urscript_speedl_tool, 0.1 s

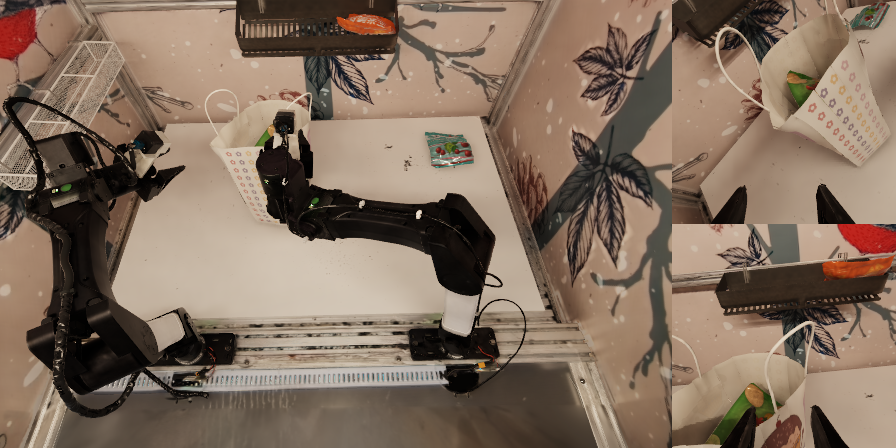R -105 521 536, 0 3 100, 100 8 0, 38. L -355 551 498, 51 39 76, 62 44 -65, 45. Camera 855, -1 85 52, 100 2 0

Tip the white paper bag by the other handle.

speedl(in_tool([0.003, -0.040, 0.003, -0.09, 0.02, -0.05]), a=5) # right
rq_move(148) # right
speedl(in_tool([0.010, -0.004, 0.000, -0.01, 0.08, 0.02]), a=5) # left
rq_move(128) # left
